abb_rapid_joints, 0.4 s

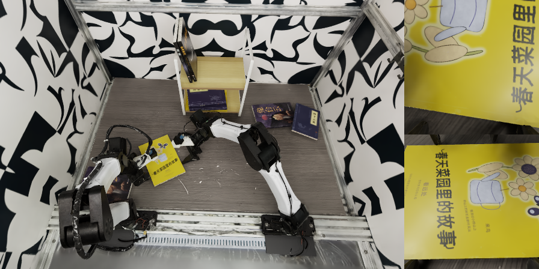R joints 43 141 103 -33 -52 -67, 290 137 13, -38 72 -58, 88 47 0, 90. L joints 13 69 27 -35 19 62, 201 288 15, 24 -28 -93, -80 -60 -3, 77. Camera -125 38 904, 50 0 -86, 3 -100 2
T_ROB_R: MoveAbsJ [43.3,141.1,102.8,-33.2,-52.0,-66.8], vmax, fine, tool0;
T_ROB_R: g_MoveTo 89.9;
T_ROB_L: MoveAbsJ [12.7,68.8,27.0,-34.8,19.0,62.5], vmax, fine, tool0;
T_ROB_L: g_MoveTo 76.7;

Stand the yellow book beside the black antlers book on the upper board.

T_ROB_R: MoveAbsJ [44.8,142.7,101.9,-34.4,-49.2,-66.1], vmax, fine, tool0;
T_ROB_R: g_MoveTo 90.4;
T_ROB_L: MoveAbsJ [11.7,68.0,34.5,-46.3,26.3,61.6], vmax, fine, tool0;
T_ROB_L: g_MoveTo 77.0;
